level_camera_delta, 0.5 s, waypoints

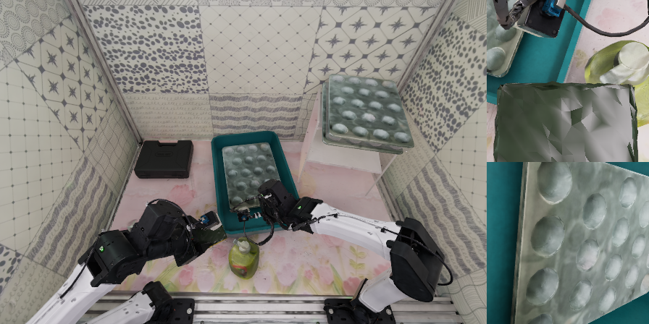R 72 738 429, -29 73 62, -23 -69 69, 40. L -103 623 256, 54 72 42, 44 19 -88, 51. Camera 884, 0 77 64, 100 0 0

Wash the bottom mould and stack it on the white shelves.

R499544539491521492501 L499447527518457479496
